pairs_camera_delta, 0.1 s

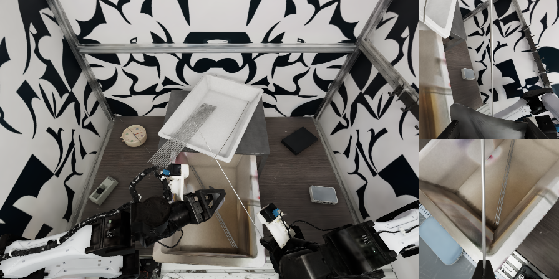R 145 269 578, -49 16 86, 76 -40 51, 2. L 12 144 564, 80 -29 52, 44 -30 -84, 61. Camera 903, 1 -61 -79

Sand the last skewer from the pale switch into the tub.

R: position x=+0 y=+0 z=+0 grip=-2 | L: position x=+29 y=+3 z=+8 rotation rx=+1.2 ry=+0.9 rz=-2.4 grip=-4
